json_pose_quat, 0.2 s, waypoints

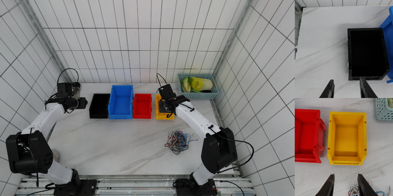R 388 -171 168, 53 -1 -85, 1 -100 1, 40. L 423 335 169, 62 -1 -78, -1 -100 0, 40. Camera -112 -56 878, 63 0 -78, 0 -100 0
{"right": {"position": [0.388, -0.171, 0.168], "rotation": [0.005, 0.961, 0.004, 0.278], "gripper": 0.040}, "left": {"position": [0.423, 0.335, 0.169], "rotation": [0.001, 0.944, -0.005, 0.329], "gripper": 0.040}}

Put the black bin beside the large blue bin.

{"done": true}
